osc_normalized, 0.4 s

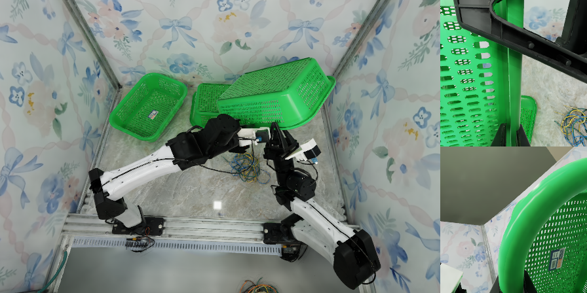R 238 -175 448, 63 29 72, 66 -68 -30, 15. L 263 -110 387, 62 -68 -39, -70 -25 -67, 11. Camera -125 -18 998, 46 1 -89, 4 -100 2

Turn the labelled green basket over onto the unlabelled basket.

[0.000, 0.000, -0.002, -0.004, 0.009, -0.009, 1.00, 0.000, 0.001, 0.003, -0.001, -0.006, 0.003, 1.00]
